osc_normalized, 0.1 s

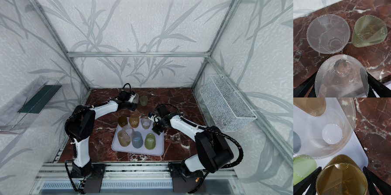R 275 -146 60, 21 27 -94, 81 -59 1, 94. L 468 67 70, 53 -27 -80, -45 -90 0, 83. Camera -48 -59 799, 64 0 -77, 0 -100 0

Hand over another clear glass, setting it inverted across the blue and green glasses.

[-0.018, -0.010, 0.069, 0.000, 0.000, 0.000, -1.00, -0.002, -0.002, 0.044, -0.014, 0.002, 0.003, -0.46]
